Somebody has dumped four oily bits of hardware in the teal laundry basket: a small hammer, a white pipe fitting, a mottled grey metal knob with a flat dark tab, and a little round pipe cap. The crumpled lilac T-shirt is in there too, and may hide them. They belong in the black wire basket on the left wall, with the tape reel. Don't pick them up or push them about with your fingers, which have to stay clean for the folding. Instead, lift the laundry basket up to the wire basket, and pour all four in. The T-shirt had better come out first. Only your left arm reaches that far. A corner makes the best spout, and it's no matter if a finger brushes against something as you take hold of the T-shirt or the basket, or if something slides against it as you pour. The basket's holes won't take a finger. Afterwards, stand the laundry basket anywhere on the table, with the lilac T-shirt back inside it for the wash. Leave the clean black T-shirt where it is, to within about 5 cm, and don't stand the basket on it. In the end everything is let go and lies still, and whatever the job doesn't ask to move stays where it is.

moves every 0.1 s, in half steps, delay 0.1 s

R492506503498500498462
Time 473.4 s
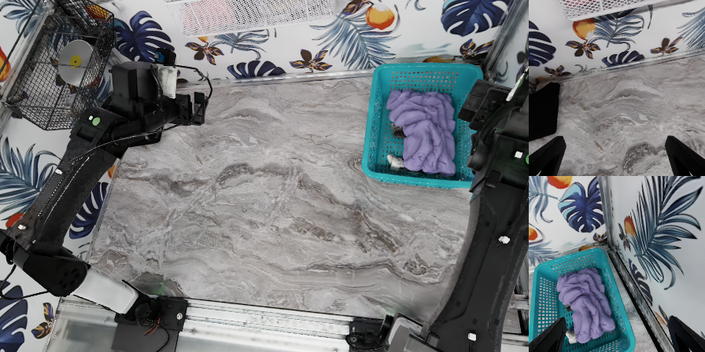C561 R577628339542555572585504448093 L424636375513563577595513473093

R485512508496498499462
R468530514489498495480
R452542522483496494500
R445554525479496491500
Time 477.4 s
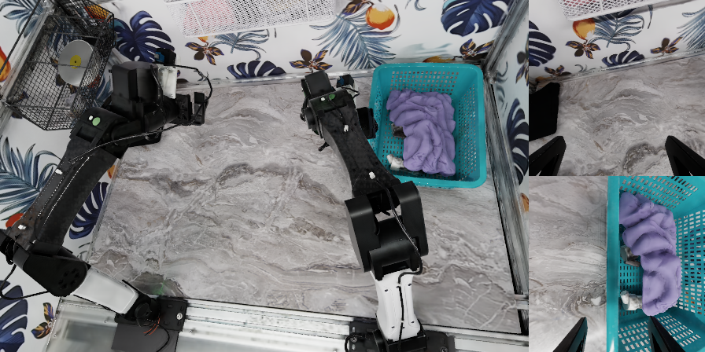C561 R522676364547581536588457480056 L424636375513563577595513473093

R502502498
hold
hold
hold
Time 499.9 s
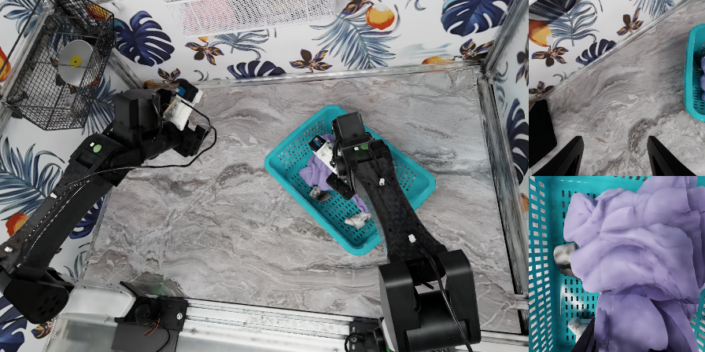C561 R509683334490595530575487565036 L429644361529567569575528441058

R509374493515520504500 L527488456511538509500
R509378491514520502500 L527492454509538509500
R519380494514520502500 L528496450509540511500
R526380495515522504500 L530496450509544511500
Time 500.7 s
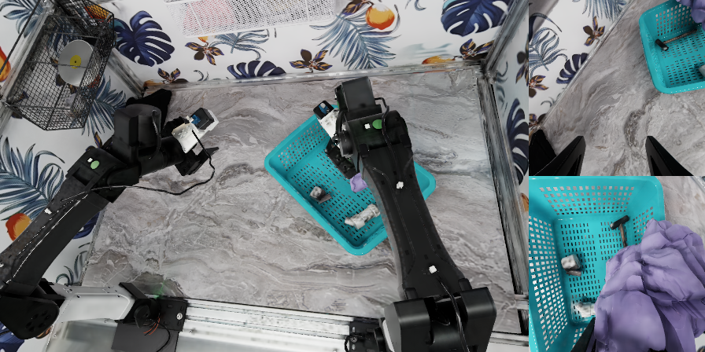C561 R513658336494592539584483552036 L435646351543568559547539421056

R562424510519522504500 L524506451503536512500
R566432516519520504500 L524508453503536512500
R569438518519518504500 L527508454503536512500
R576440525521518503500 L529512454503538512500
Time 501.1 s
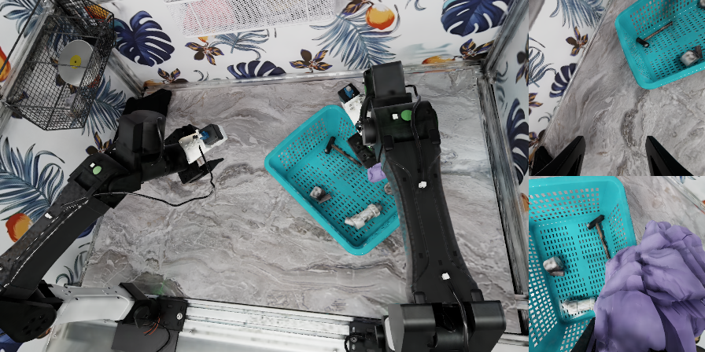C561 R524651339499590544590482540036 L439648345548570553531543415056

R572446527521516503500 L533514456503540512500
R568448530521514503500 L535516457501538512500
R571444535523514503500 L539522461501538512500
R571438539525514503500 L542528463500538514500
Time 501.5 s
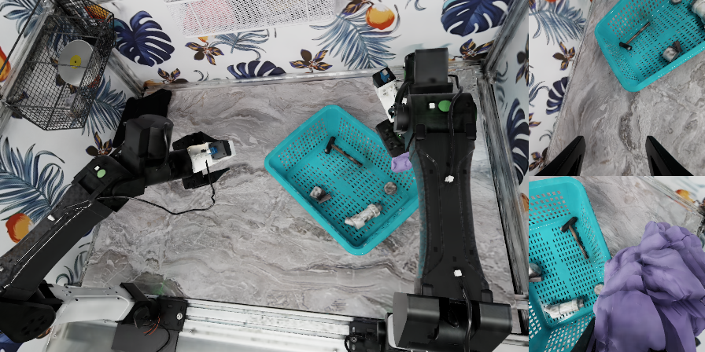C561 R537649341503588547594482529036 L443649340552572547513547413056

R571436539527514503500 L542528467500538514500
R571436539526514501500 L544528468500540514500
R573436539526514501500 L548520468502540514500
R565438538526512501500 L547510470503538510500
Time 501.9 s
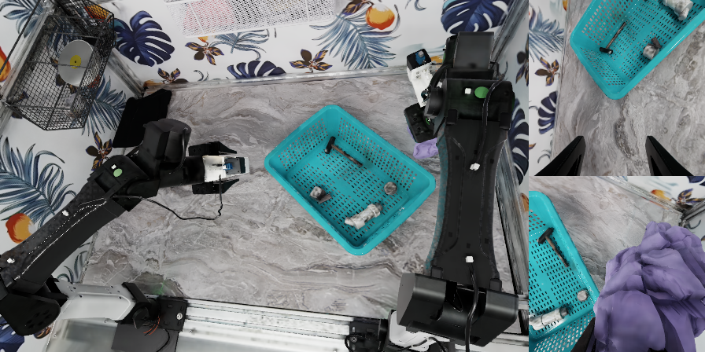C561 R550645346506586551597482518036 L449655337553576537494547412056

R563438536526512501500 L552512465503542512500
R561438533524510501500 L554516463504546514500
R548440530524508499500 L562522460502550516500
R537444524522506499500 L561526458502552518500
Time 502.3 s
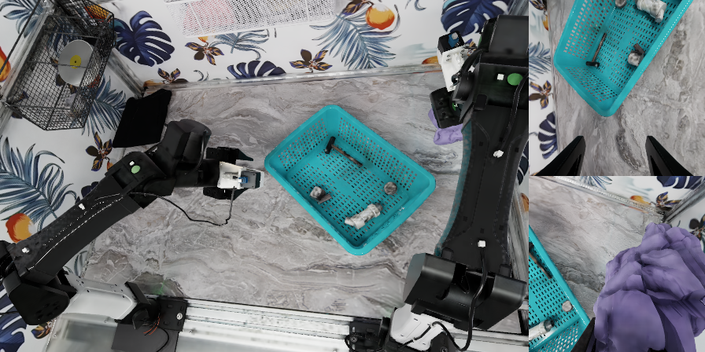C561 R561642350510583555598482510036 L457658333553580529474548416056

R516452514518502498500 L561528456502554518500
R506454513516500498500 L557530457502554520500
R501456512516500498500 L554536461502550518500
R501456510516500498500 L546538466500544516500
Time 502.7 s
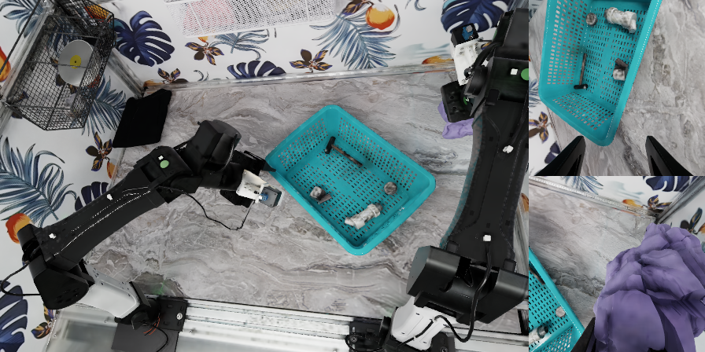C561 R564641352511582556598482507036 L467663329551584518450546427056

R499458508514500498500 L535536471498536512500
R501458508514500498500 L529528476497528508500
R501462508514500498500 L524522479497522504500
R500474504510500499500 L522518481497518504500
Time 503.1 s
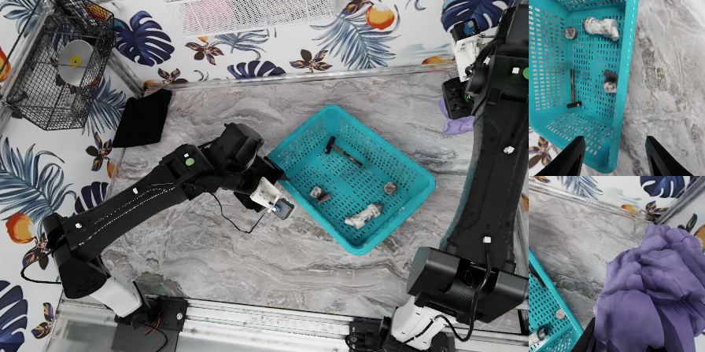C561 R564639352511580559598482507036 L472670327547588512436543436056

R500486502 L520514483496516502500
R500488500 L520512483496514502500
R500488500 L516512486496512500500
R500490498 L516512486496512500500
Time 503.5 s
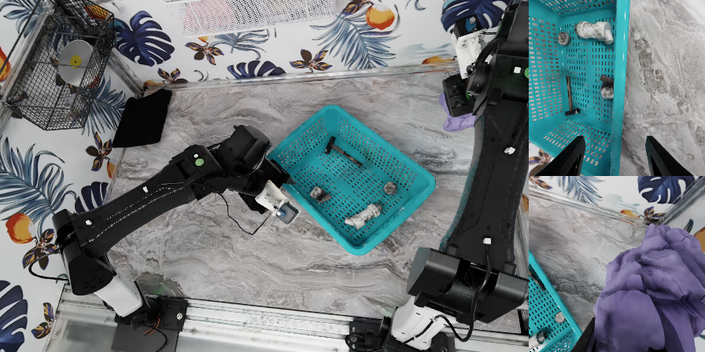C561 R564638353511579561598481507036 L474672326545589510431541440056

R500492496 L519512488496510500500
R500492496 L517510488496510499500
R500492496 L517504488496508499500
R500496496 L513500490496506497500
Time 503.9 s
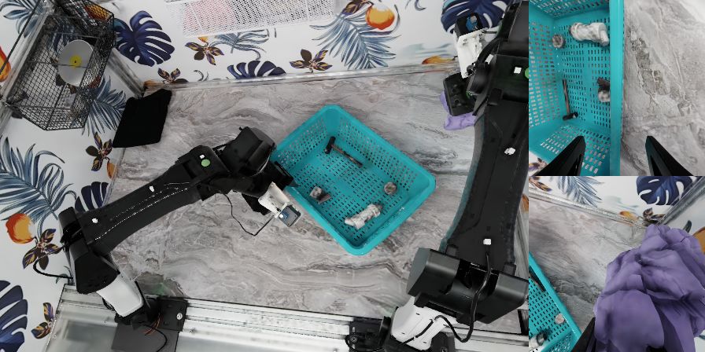C561 R564637353511578561598481506036 L475675326544589508429540442056

L511498489494506499500
L511498489494506499500
L511498489494506499500
L506502487494504499500
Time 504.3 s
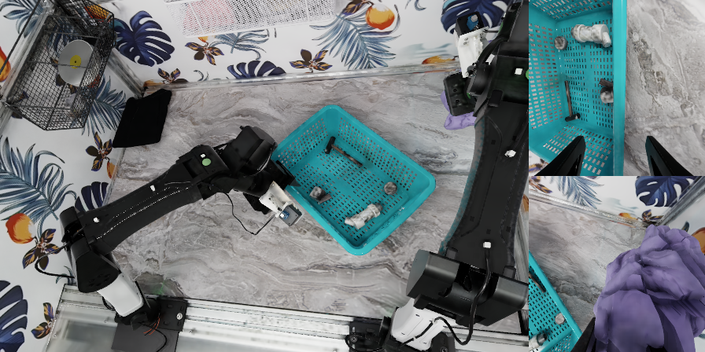C561 R564636353511578562598481506036 L476674326545589508429541443056

R500504500 L500504488
L499502492
L498502496
hold
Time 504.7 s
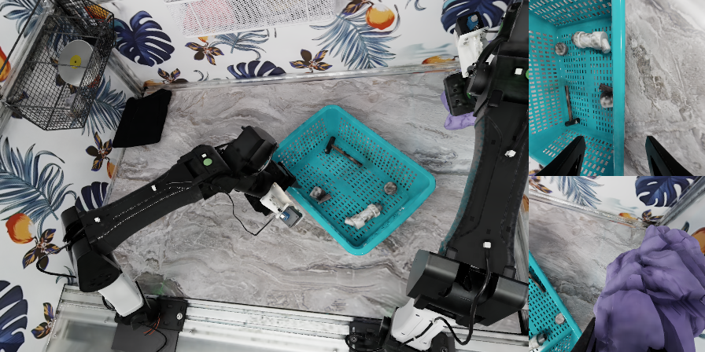C561 R564636353511578562598481506036 L476674324546589505428540443056

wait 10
L504508501
L508516501
L519536504
L529552504
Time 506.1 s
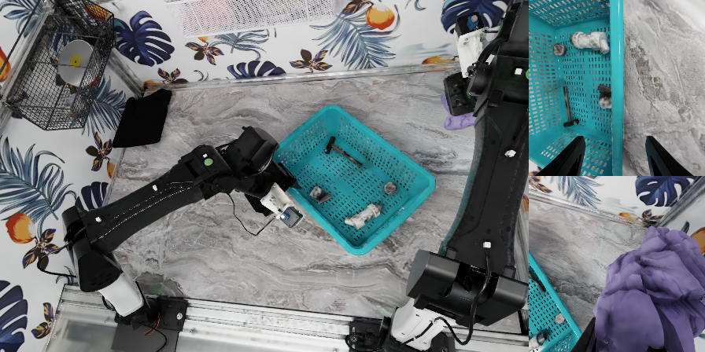C561 R564636353511578562598481506036 L477675324546589505428540444056

L533566504
L531566504
L525550507
L521538509504494498500
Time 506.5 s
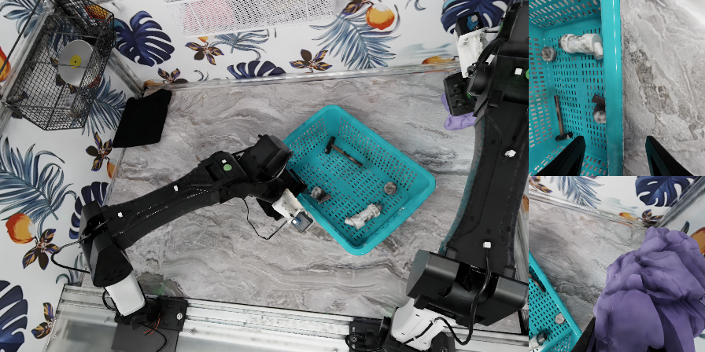C561 R564636353511578562598481506036 L481684324545589503426539444056

L519530510504494498500
L515530508502494500500
L513530506502494502500
L509528507502494502500
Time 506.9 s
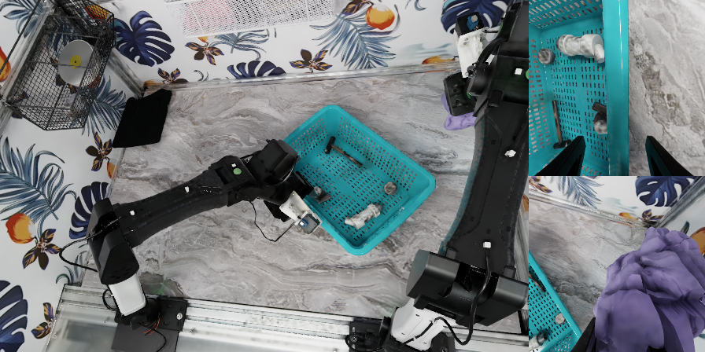C561 R564636353511578562598481506036 L484688324546589504427540444056

L507520507502494500500
L507520507
L505522505
L505526505
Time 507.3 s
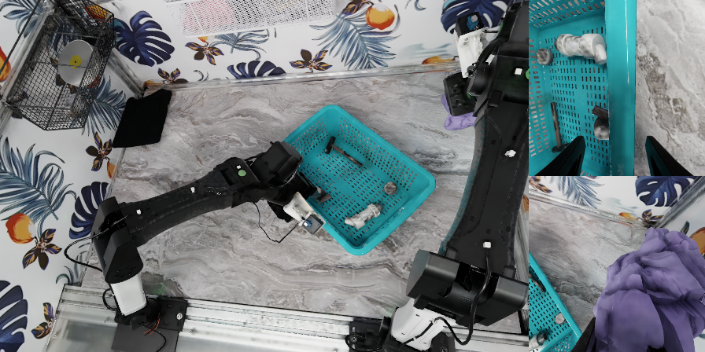C561 R564636353511578562598481506036 L486690325546588504428541444056

L502524504500496504460
L500518502500496504460
L498512502502496502463
L499506504502496502483
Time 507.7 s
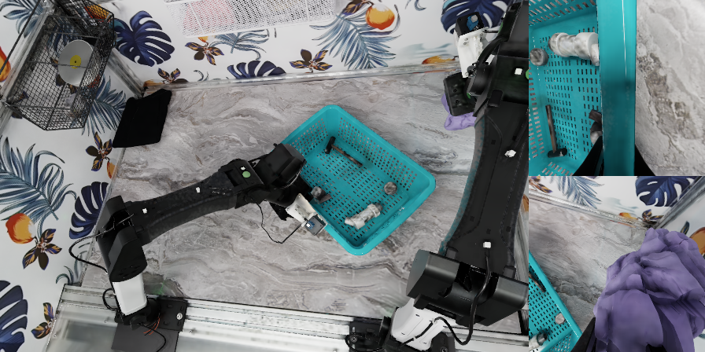C561 R564636353511578562598481506036 L487693325546589504427540444014

L499504506502496500489
L499504506502496500489
L499504506502496500489
L499504506
L499504504
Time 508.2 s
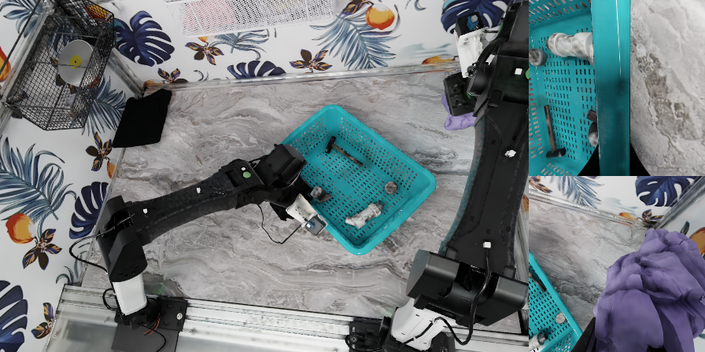C561 R564636353511578562598481506036 L487693324546589504427540444012

L499504504
L497504504
L496504502
L496504502
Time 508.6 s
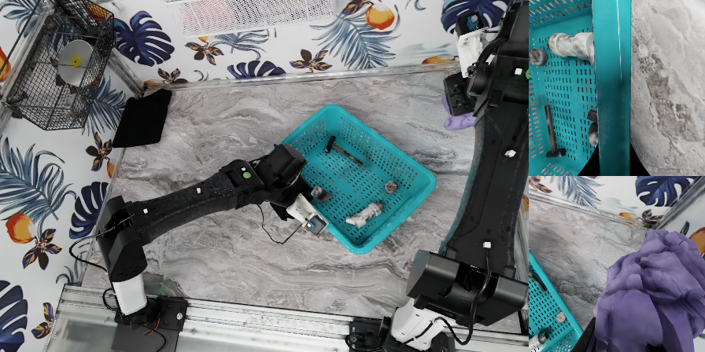C561 R564636353511578562598481506036 L487693325546589504428540443012

L496504502
L496504502
L496504502
L496504502
L495500505
L495494507
L490482513
L486470518
L473450528504496500490
L458430537503494496490
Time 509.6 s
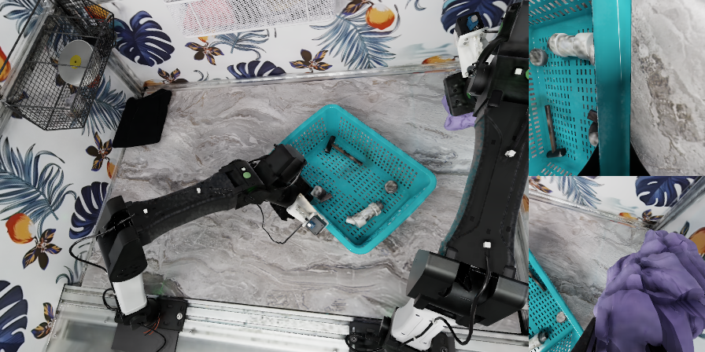C561 R564636353511578562598481506036 L487693325546589504428540443012

L437408548507488491490
L420386552508484485490
L414364551513480476490
L448374537515488474490
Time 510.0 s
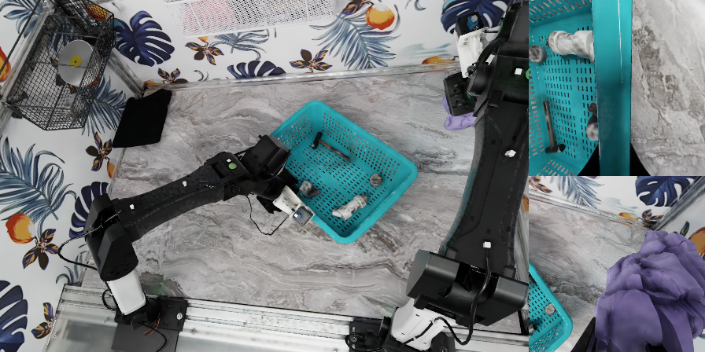C561 R564636353511578562598481506036 L476690330542590506431537438012

L464360535520488465490
L474346537527486456490
L494354531527490456490
L516360532529496458490
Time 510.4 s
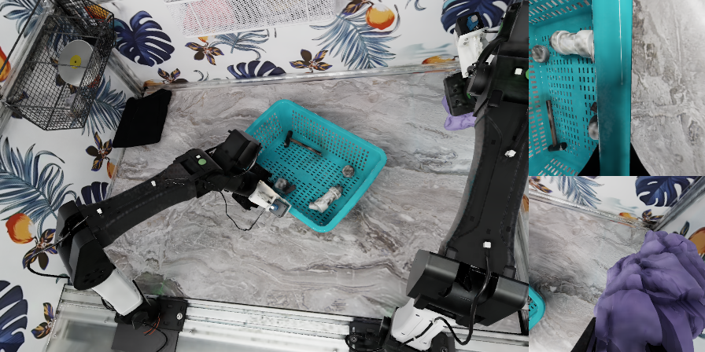C561 R564636353511578562598481506036 L463685332541591509438535430012

L513348541532492454490
L499338538536484449490
L500344534534486453490
L515352536535490455490
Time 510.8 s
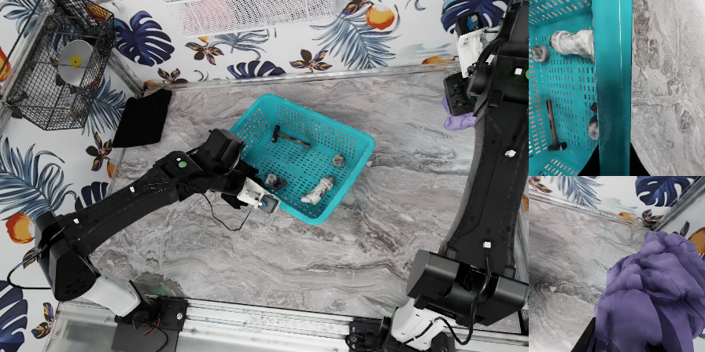C561 R564636353511578562598481506036 L458679332545588515446540426012

L515342540540486453490
L519362536537490457490
L499340536541480455490
L507346539539486457490
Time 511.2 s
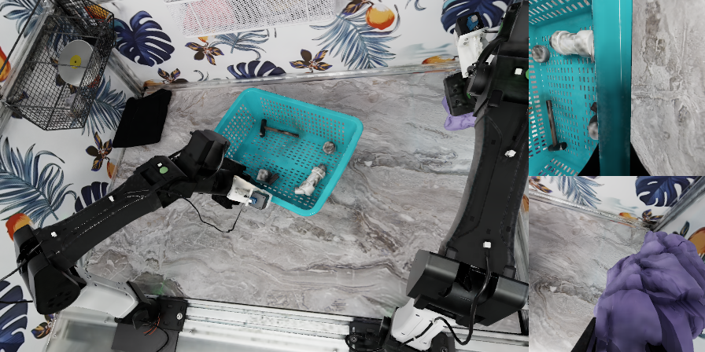C561 R564636353511578562598481506036 L455673332548585521455545423012

L513356541539490459490
L505342542543484456490
L509356539541488459490
L495334539545480454490
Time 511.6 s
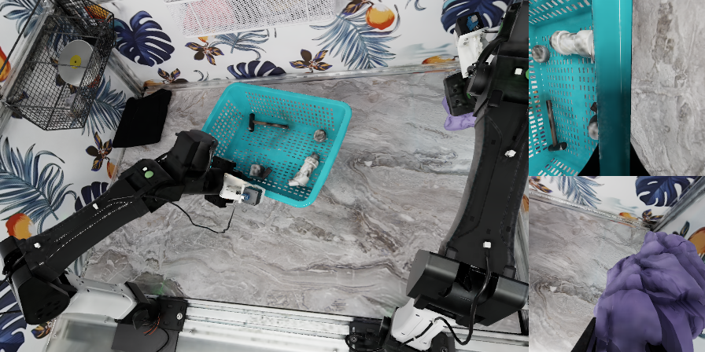C561 R564636353511578562598481506036 L452668333549582528463549421012

L503340540543484456490
L511350541543490458490
L499336542547482456490
L505348540543486458490
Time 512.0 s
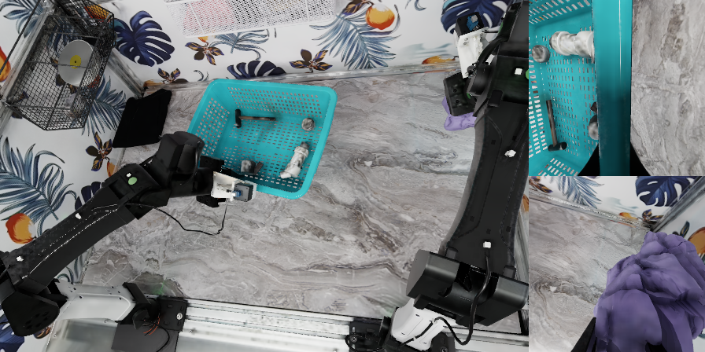C561 R564636353511578562598481506036 L449662333550579535472553420012

L507354537543490460490
L513362539542496465490
L499342540545488460490
L501346540545490460490
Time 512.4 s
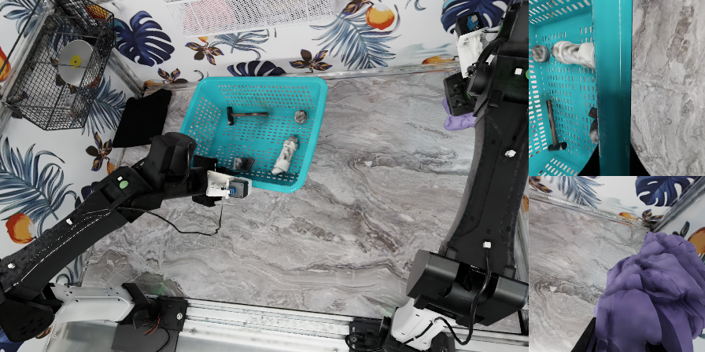C561 R564636353511578562598481506036 L447659333551577539478555419012

L503348538546490462490
L508358535544494464490
L495340539547486460490
L497344539548488462490
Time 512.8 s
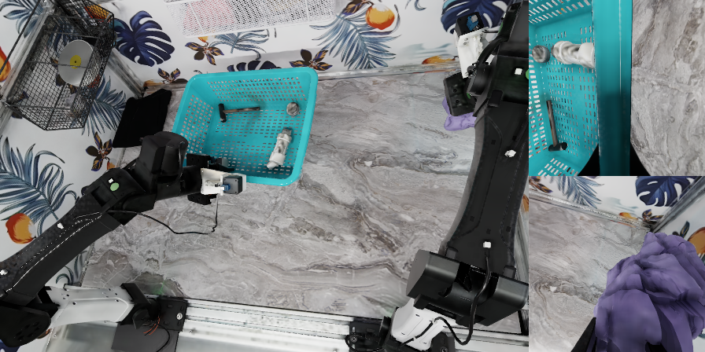C561 R564636353511578562598481506036 L445656334551575543484557419012

L497346537548490462490
L502356536546494466490
L486338546550492462490
L490342546548494464490
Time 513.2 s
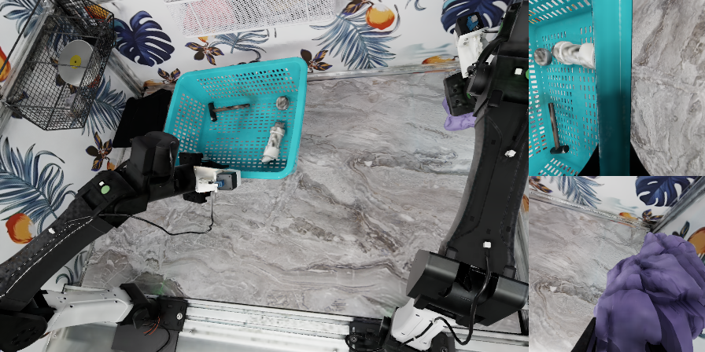C561 R564636353511578562598481506036 L443652335551572547490559420012

L493344541548494464490
L506350532548500466490
L513354527548502468490
L515356526549502470490
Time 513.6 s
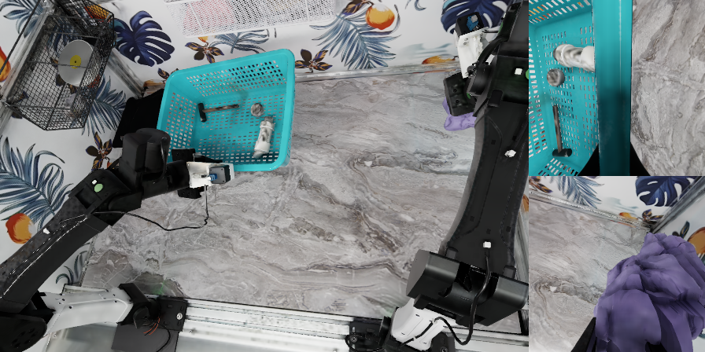C561 R564636353511578562598481506036 L440651337550571549494560420012

L515358524547504470490
L493334537552496463490
L495348539546496466490
L475348558544494464490
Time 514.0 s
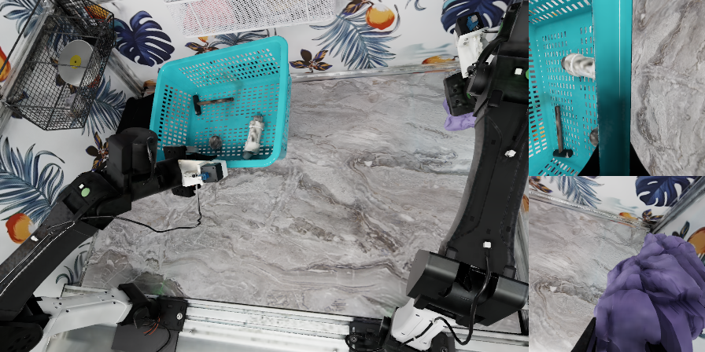C561 R564636353511578562598481506036 L439642338554563555499566425012

L460360569540494467490
L445366579536498467490
L439360580538502467490
L445350575540508467490
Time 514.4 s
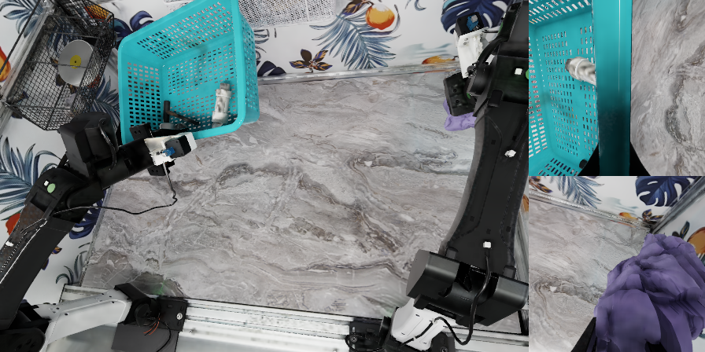C561 R564636353511578562598481506035 L428627347555550566513573433012

L453346574542514468490
L459352576543518470490
L459364578543518470490
L461370573541520473490
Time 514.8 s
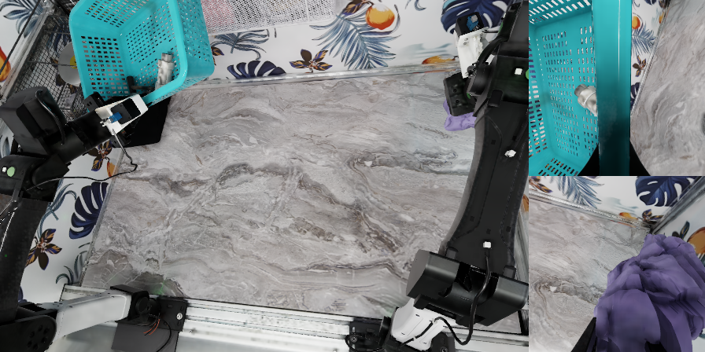C561 R564636353511578562598481506035 L414610359557534574527578443012

L458370570541520473490
L467374559539518477490
L473382546540518479490
L488402530534518486490
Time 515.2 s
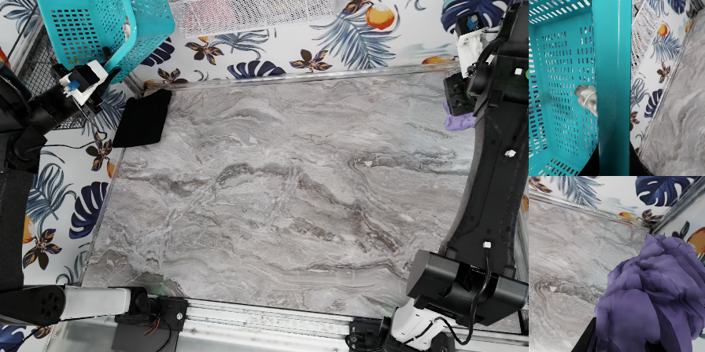C561 R564636353511578562598481506035 L403598371560521577537579450012

L499418520531518488490
L505438511527516493490
L511452509524514495490
L511460507522512497490
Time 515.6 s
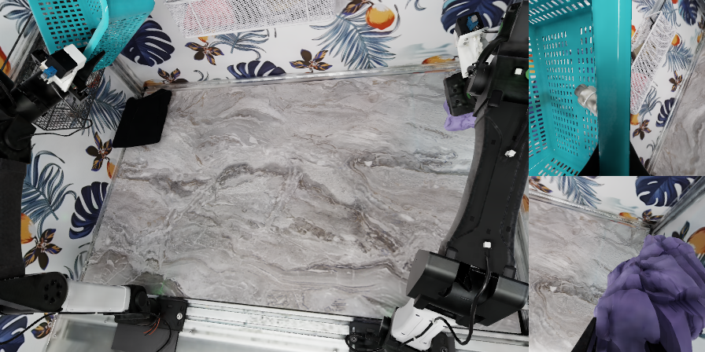C561 R564636353511578562598481506035 L400591374563513577540579454012

L509464509520510499490
L507464509522510501490
L507464509522510501490
L505466507520508501490
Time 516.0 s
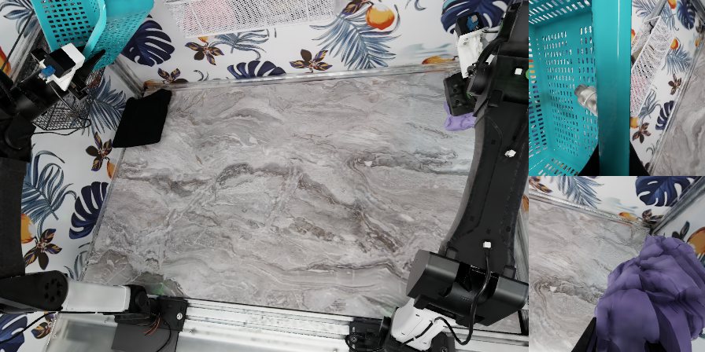C561 R564636353511578562598481506035 L401590374565511575540579453012

L502468504518504502490
R500500500500500500506 L502470500516502502490
R500500500500500500506 L500476498514500500490
R500500500500500500506 L500484500510500501490
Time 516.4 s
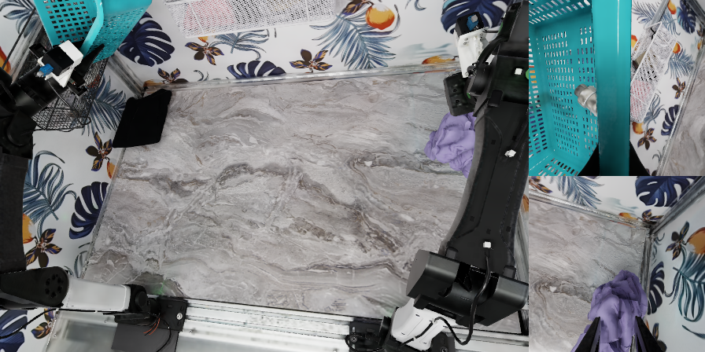C561 R564636353511578562598481506030 L402587375567507574539581457012

R500500498500500500506 L498494500
R500500498500500500506
R500502498498500500506 L498508500
R500502498498500500506 L498508500
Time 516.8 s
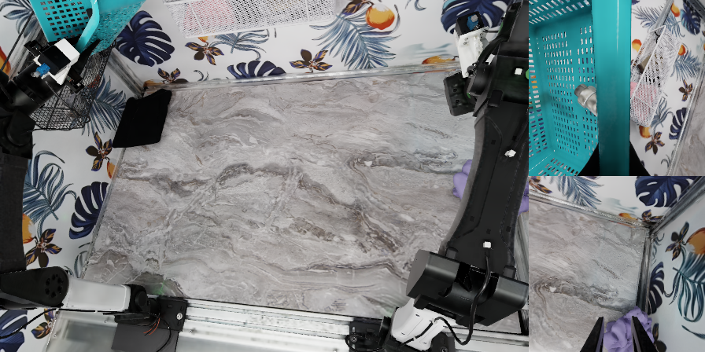C561 R564636353511578562598481506025 L402585375567504574539583460012

R500500498498500500506 L498508500
R500502498498500500506 L498508500
R500500498498500500506 L498508500
R500502498498500500506 L498508500
